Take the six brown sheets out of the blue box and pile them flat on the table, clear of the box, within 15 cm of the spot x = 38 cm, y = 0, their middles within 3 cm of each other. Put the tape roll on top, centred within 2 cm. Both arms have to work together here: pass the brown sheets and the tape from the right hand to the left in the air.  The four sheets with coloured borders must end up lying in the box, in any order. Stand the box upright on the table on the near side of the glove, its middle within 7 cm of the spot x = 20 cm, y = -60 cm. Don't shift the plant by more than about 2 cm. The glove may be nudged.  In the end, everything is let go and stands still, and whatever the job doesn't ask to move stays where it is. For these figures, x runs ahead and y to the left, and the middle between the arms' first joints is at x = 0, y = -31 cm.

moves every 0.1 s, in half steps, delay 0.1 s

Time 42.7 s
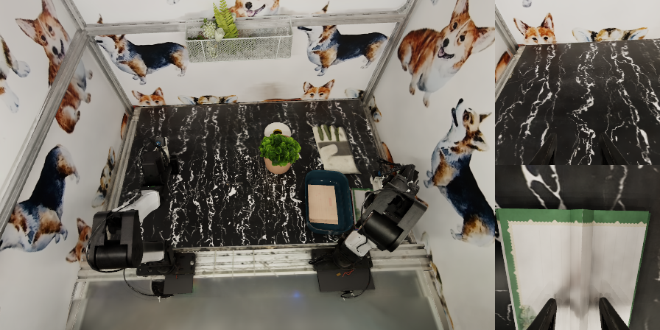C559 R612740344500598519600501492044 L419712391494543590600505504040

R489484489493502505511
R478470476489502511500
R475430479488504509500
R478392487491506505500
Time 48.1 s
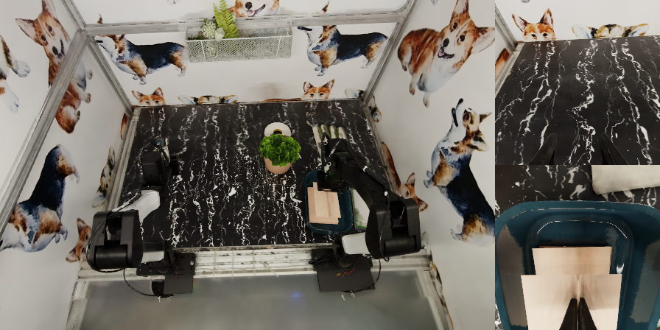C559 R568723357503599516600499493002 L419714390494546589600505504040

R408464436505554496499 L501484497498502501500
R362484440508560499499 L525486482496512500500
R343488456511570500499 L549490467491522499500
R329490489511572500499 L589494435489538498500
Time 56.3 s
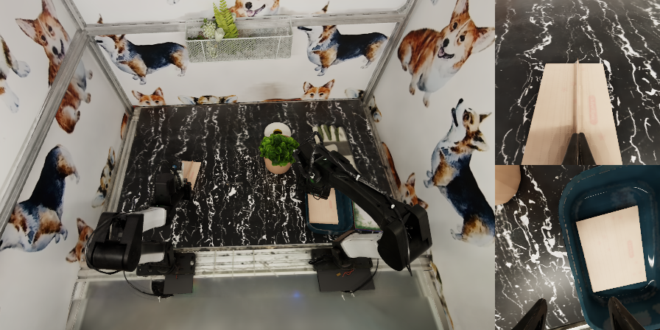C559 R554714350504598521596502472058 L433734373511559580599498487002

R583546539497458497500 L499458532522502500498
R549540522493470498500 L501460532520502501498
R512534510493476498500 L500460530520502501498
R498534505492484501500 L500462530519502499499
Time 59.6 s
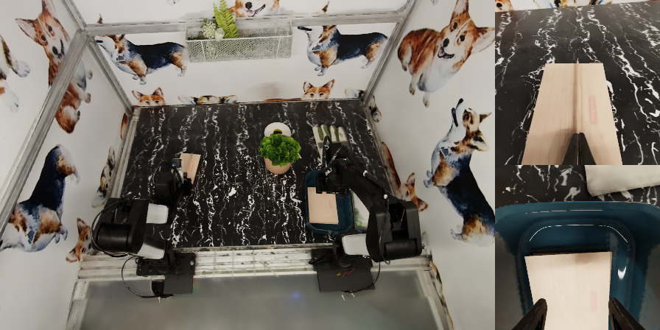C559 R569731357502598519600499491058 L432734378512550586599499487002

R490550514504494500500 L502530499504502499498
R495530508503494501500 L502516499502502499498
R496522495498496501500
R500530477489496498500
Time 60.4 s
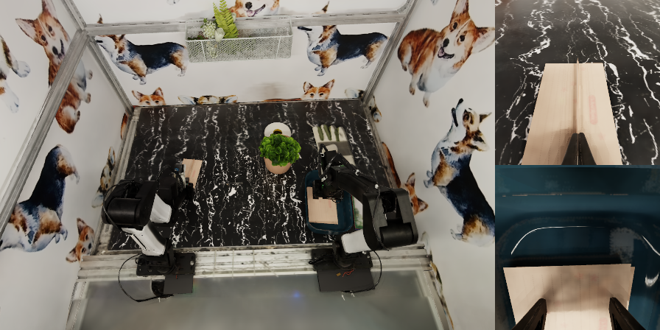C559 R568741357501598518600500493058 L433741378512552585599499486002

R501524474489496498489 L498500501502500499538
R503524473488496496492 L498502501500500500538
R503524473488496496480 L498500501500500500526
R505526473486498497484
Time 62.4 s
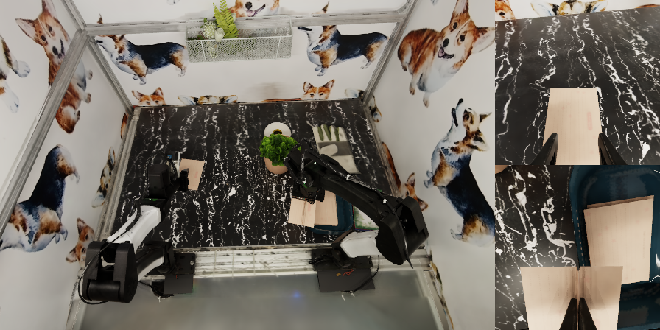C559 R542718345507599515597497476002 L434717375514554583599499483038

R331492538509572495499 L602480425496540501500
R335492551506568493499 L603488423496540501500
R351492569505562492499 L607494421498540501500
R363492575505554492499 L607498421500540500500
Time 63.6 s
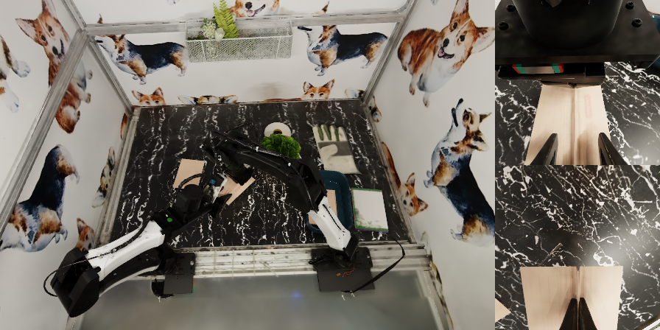C559 R488718364511599513573501432002 L476714349560549563572500431038

R503502501504500492499 L501518502
L497512499
R499494496 L497508497
R499496498 L497506497
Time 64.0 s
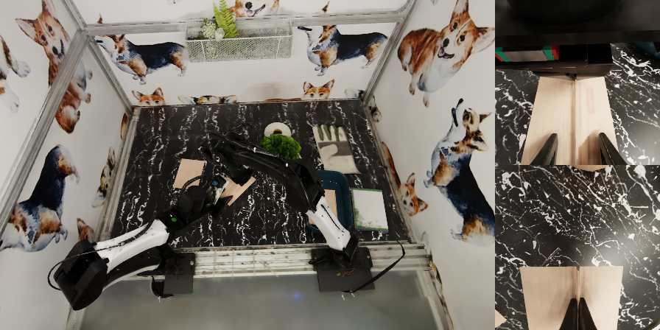C559 R489718364515598515573499432002 L477718349560550562572500431038

L497508497
L497508497
L497508497
L497508497
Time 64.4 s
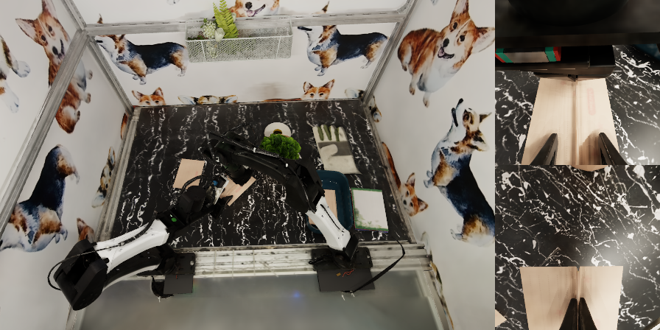C559 R489718364515598515573499432002 L477718349560550563573499431038

L497508497498498501461
L497508497499498503461
L495508498499498503482
L497508497
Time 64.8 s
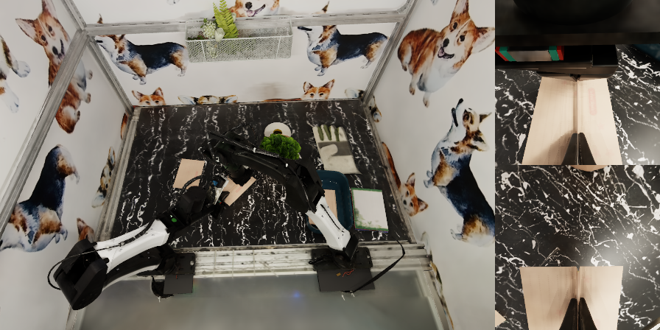C559 R489718364515598515573499432002 L477718350559550563573499432002

L497508497
L497506497
L497506497
L497506497
L497506497
L497506499
L497506499
L497506499
L497506499
L497506499
L499506498
L499506498
L499506498
L499504498
L499504498
L499504498
L499504498
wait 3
R500498500501500502540
R500498500501500502540
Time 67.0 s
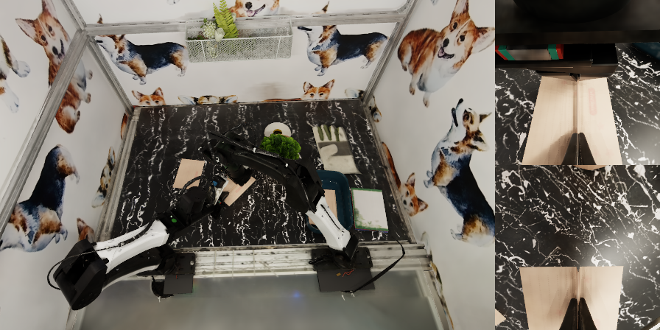C559 R489718364515598514574499432009 L476718349558551563574499432002

R509490495497500497527 L503494503
R519480489495500493500 L514462514511502489499
R511466494499500496500 L516452520514500486499
R504460499500498500500 L512454521514500486499
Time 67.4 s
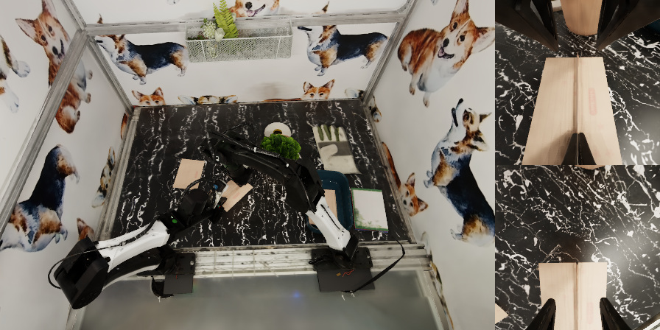C559 R488716364514598514573499432042 L474724347555558560574500432002

R511470496504488505516 L485456540516490485499
R525488486507478508516 L457458561520480484498
R582504456505464502509 L408464592522462485498
R616500444506454504500 L375476606523452487499
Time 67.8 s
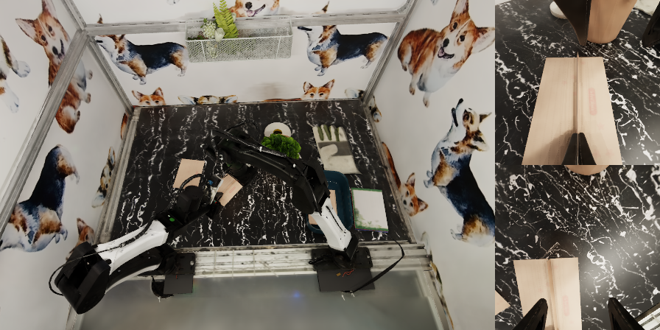C559 R492712361512598516576501435058 L468722353551555567580499440002

R649500442504444505500 L352490611521442492498
R662504452504440505500 L343496612519438495498
R670520475503434503500 L371506589515450499498
R671532489504430499500 L396506571511462500498
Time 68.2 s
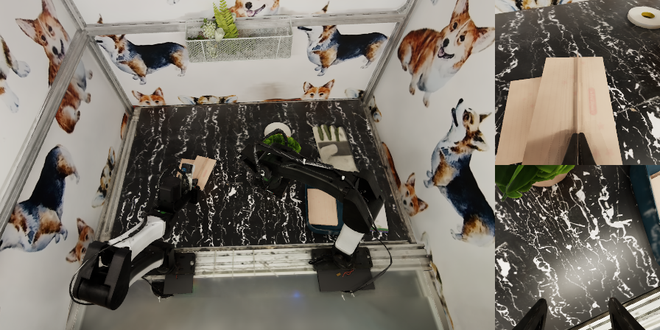C559 R520711349507598518588502453058 L443727368523554581596498473002

R671540517506428498500 L444488549513480500499
R672542536507426495500 L472474538515492501498
R656542551504436494500 L490464531517498500498
R636542556502444495500 L498462529517500500498
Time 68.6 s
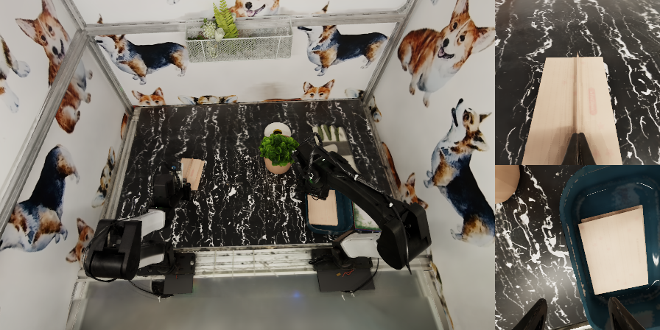C559 R553715350503598520596503471058 L432732372512557581599498487002

R587536538498456494500 L499464526517502500498
R554532518495468493500 L499466526515502501498
R515526505494474496500 L500466523515502501498
R504524500495482498500 L500468523513502501498
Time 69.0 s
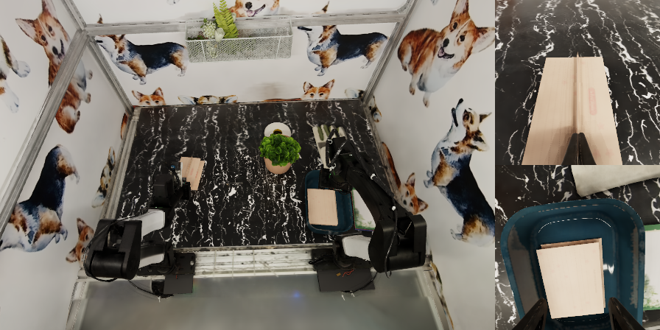C559 R569718355503598520599500483058 L432732373512556582599498487002

R500522500496488500500 L501470521513502500498
R500520500496492500500 L501478515508502499498
R500520500496494500500 L500490506
R500520500496494500500
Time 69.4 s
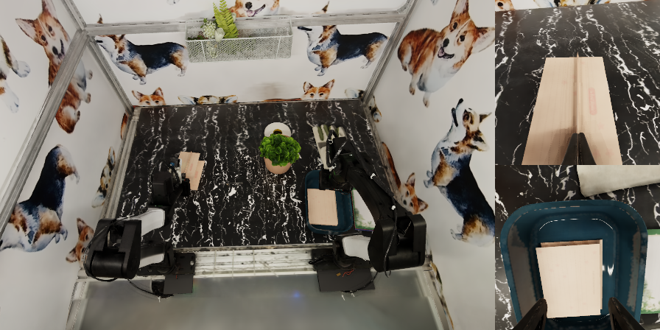C559 R570718355503598520599500488058 L432728376512552585599499486002

R500516500496496500500
R499510503
R499504503
hold
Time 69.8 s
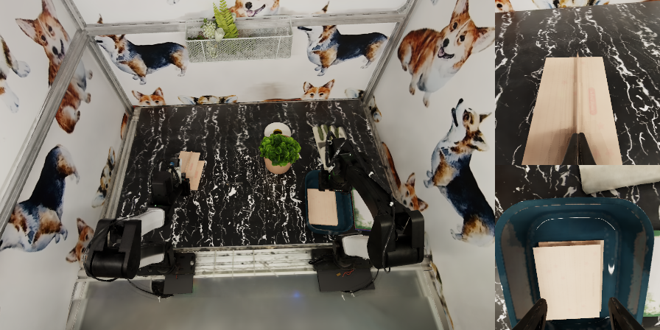C559 R570721355503598518599499490058 L432728376513551585599499486002

hold
hold
hold
R496510517507498502500 L501494508508498499498
R489520534513494501500 L502486516517498500498
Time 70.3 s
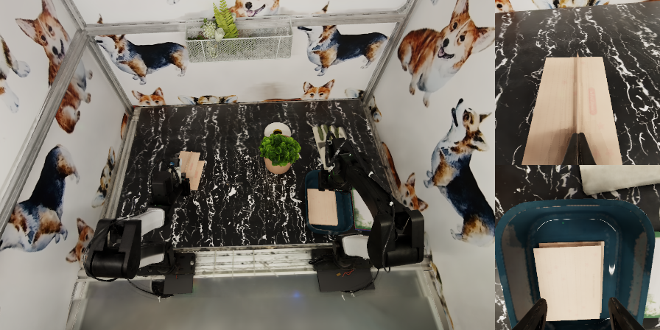C559 R570721356503598519600499490058 L432728376513551585599499486002

R483554540515492501500 L500504517519498499498
R478580543513490501500 L500526513517500500498
R482590526507492502500 L500558496504500500498
R485582516504492500500 L499568485498500501498
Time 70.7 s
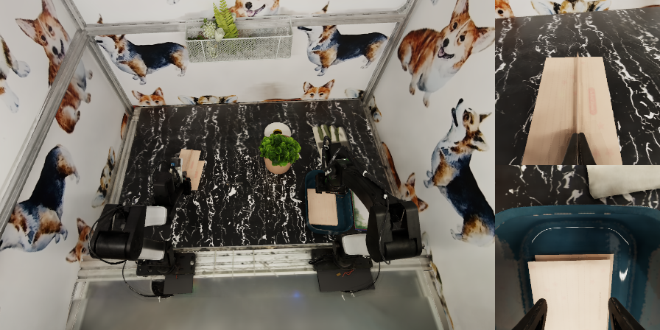C559 R569732358502598520600499492058 L432732378513548587599499486002

R490552508504496500500 L499544485498498501498
R494532500500496500500 L498524488498498501499
R496522489496496500500 L499504492
R500530470487498499500 L499502492
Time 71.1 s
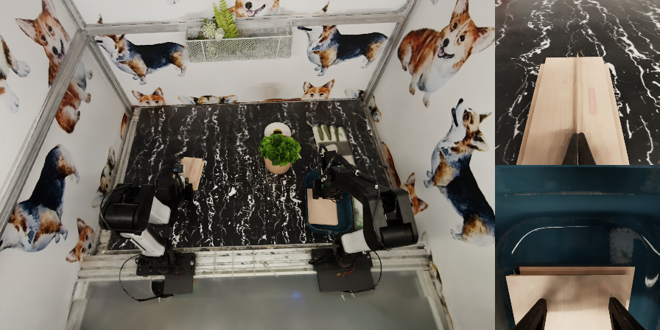C559 R568741357501598519600500493058 L432740377513552585599499486002

R501528468486498497500 L498506490
R501526468486498497500 L500508489
R501526468486498497495 L500508487
R501526468486498497495 L500508487
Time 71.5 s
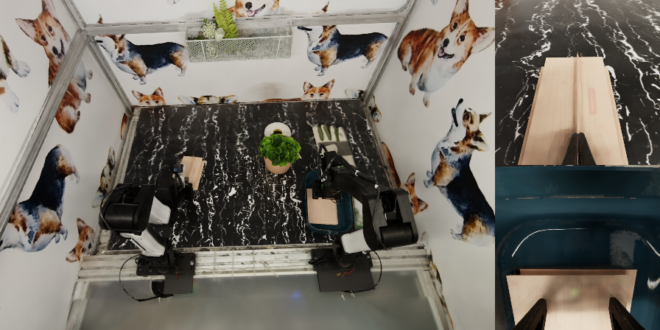C559 R568741357501598519600500494057 L432739377513551585599499486002

R501526468484498497489 L500510487498500501539
R503524467484498497492 L499508492498500501539
R503524467484498497480 L499504496500500500526
R502524465483498496484
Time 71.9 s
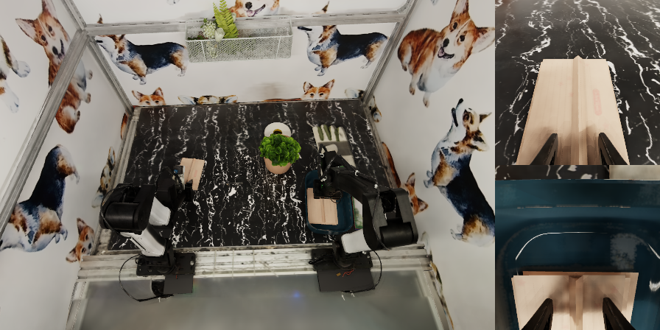C559 R568741358500598520600501494043 L432740376513551585599499486039

R504524464483498496461 L499508492494500500500
R503524463483498496469 L500518483485500501500
R504510471488498496488 L499506481483500500500
R503496480490498495500 L499490481484500502500
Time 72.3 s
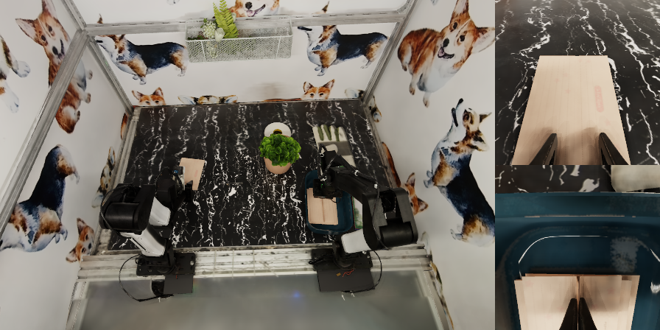C559 R567741359500598521600501494002 L432741375513553584599499486039

R504482466483498496500 L498468488487500500500
R508466452477496496500 L499460492489500500500
R513422455479498495499 L498458494489500500500
R514380469486500497499 L502460493487500500500
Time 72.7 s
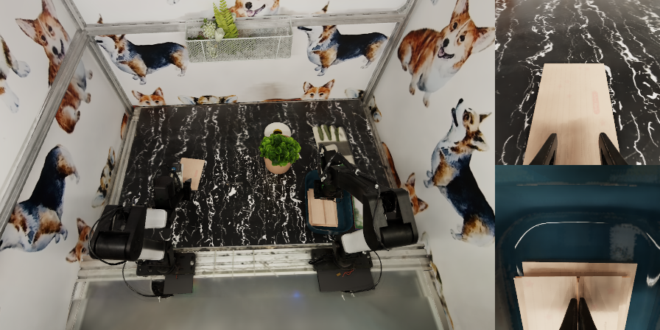C559 R568739355501599514600500495002 L432734374512553584599499486039

R503366484499510496499 L501460491487500500500
R496376482502520495499 L500456494489500500500
R453424454502540493499 L499452492489500500500
R414458436502554495499 L500450494491500499500
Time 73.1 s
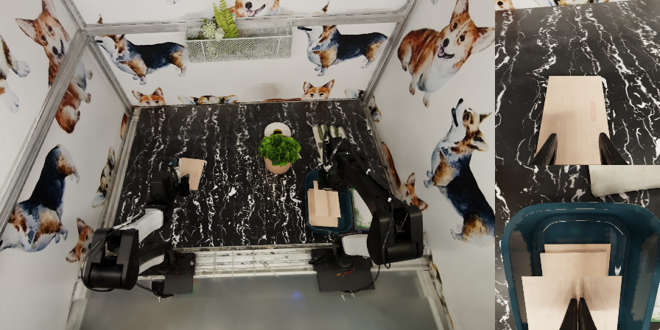C559 R567720356502598518600500491002 L432725374512554584599499486039

R367480435503562497499 L515450484491506499500
R348484448507570497499 L530450476492512501500
R334486479507574495499 L560458456494524500500
R328490503509574495499 L583464443496534500500
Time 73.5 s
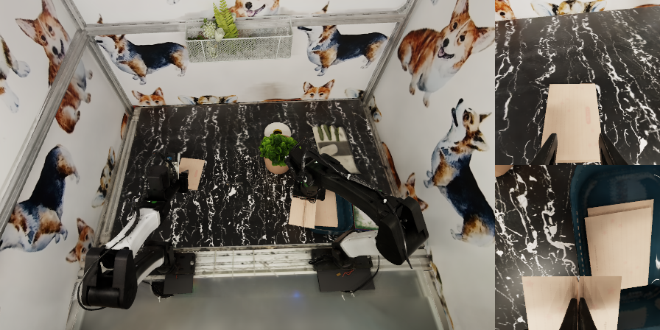C559 R542718346506599515597498477002 L434716373515554583599499483039

R334490530508574493499 L598478431496540500500
R341490543505568492499 L599486429498540501500
R354490561505564492499 L606490428500540500500
R368490569505556490499 L607492428502540499500
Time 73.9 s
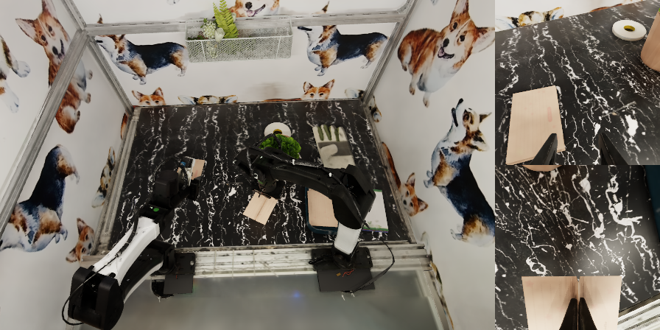C559 R510718351511599513587497450002 L451711364534551579592500461039

R395492563506542493499 L604494429501540497500
R418494554507528497499 L599494433501538497500
R468494523504518494499 L580496451500530496500
R497492503503510490499 L566494465504524494500
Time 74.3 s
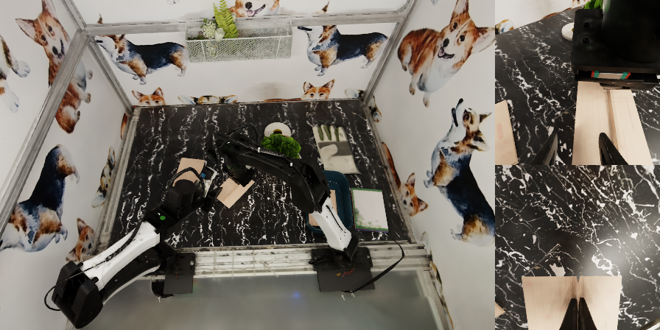C559 R488719364509599514576503435002 L470709352554549568578500438039

R517494489500506487499 L541508489505512492500
R516494492502504489499 L525526504504504494500
R511496494503502490499 L510542505497500499500
R509496495503502490499 L505542502494500502500
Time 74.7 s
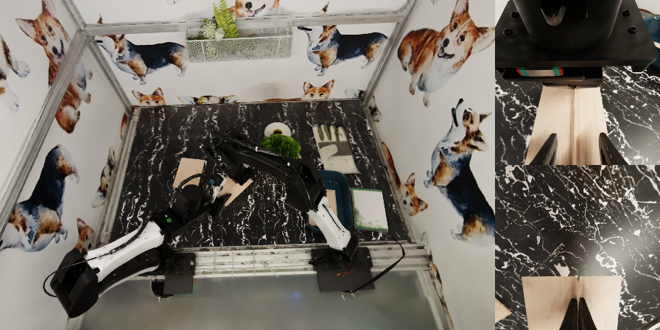C559 R488718365510599513574501432002 L476714349559549564573500432039

R507498495502500493499 L504520500
R504496494 L501510497
R502496493 L499506496
R500496496 L498506494
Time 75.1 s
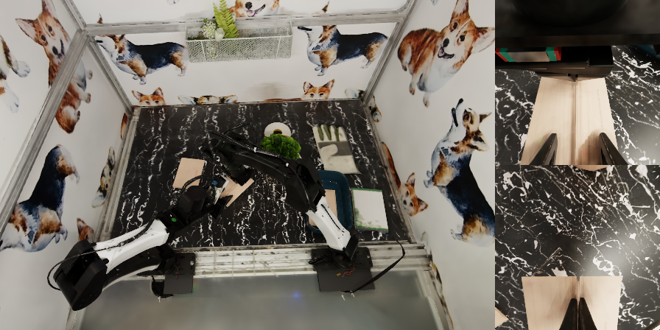C559 R489718365514598515573499432002 L477717350559550563573500432039

R499496498 L498508494
R498496501 L498508494
R498496501 L498508494
L498508494
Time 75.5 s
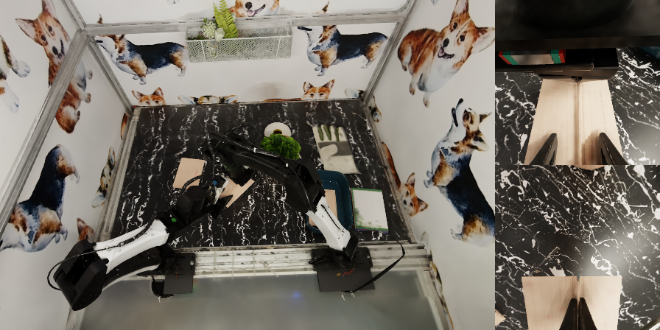C559 R489718364515598514574499432002 L477717350559550563573500432039

L498508494496500501460
L499508496496500501460
L497508497497498503481
L497508497
